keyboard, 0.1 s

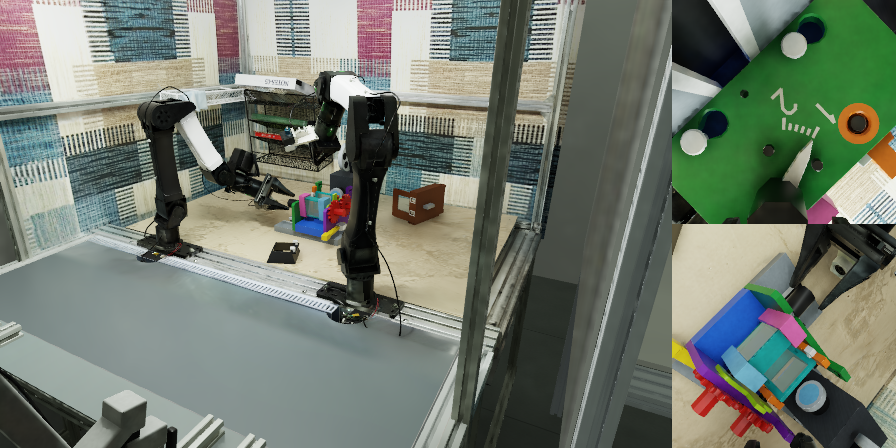R -55 314 1257, -28 85 45, -31 -52 80, 20. L -149 478 1374, 93 30 -18, 35 -70 62, 40. Camera 576, 0 37 93, 100 0 0

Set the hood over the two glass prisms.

R> d13 r2 w6 k1 e2 j1 L> a8 r1 w10 i1 q1 j1
